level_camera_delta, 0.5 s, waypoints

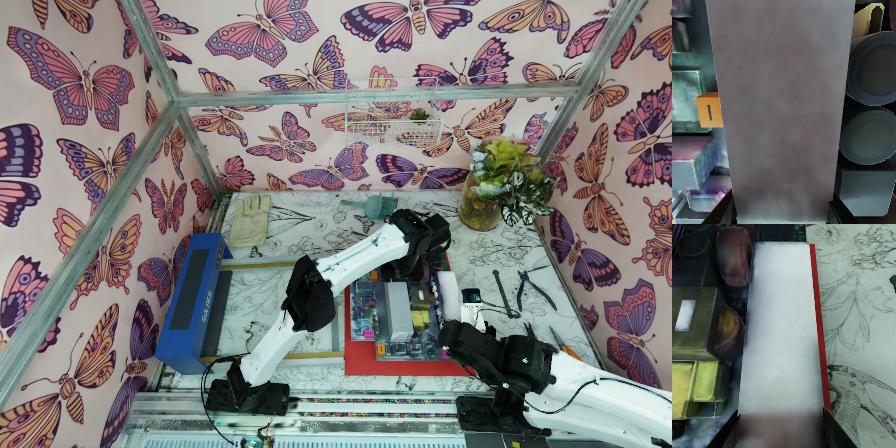R 266 758 304, 0 67 74, 100 1 -1, 48. L 135 755 427, -2 99 13, 100 2 -1, 49. Camera 885, -3 77 63, 100 4 0

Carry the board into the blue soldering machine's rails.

R425492572500434500455 L383496485501436499456
